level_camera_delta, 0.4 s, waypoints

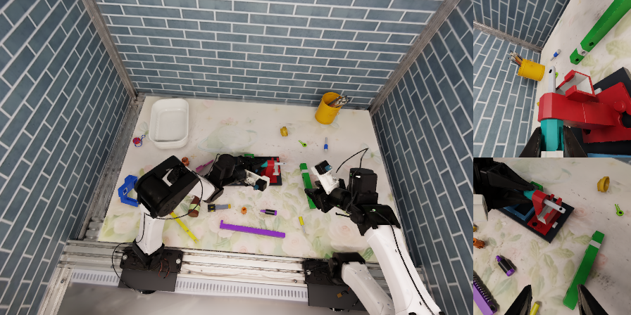R 271 748 327, -43 68 59, 82 2 58, 45. L 114 815 450, 86 23 46, 1 88 -47, 22. Camera 911, 2 86 51, 100 -2 0

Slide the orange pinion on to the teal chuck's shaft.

R360552443502510502499 L502499500500500500489
